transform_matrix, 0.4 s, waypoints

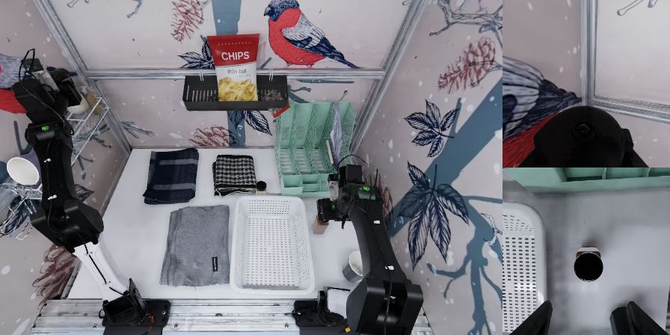R 268 -331 175, 31 0 -95, 1 -100 0, 66. L 557 540 492, 94 34 4, 34 -94 -1, 54. Camera -121 -63 896, 63 0 -77, 0 -100 0
right matrix: 0.950 0.009 0.313 0.268 0.008 -1.000 0.004 -0.331 0.313 -0.001 -0.950 0.175; gripper: 0.066
left matrix: -0.040 0.337 0.941 0.557 -0.020 -0.942 0.336 0.540 0.999 -0.006 0.044 0.492; gripper: 0.054

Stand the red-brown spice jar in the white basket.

right matrix: 0.951 0.007 0.311 0.289 0.006 -1.000 0.004 -0.331 0.311 -0.001 -0.951 0.114
left matrix: -0.016 0.316 0.949 0.528 -0.015 -0.949 0.316 0.473 1.000 -0.010 0.020 0.503; gripper: 0.048
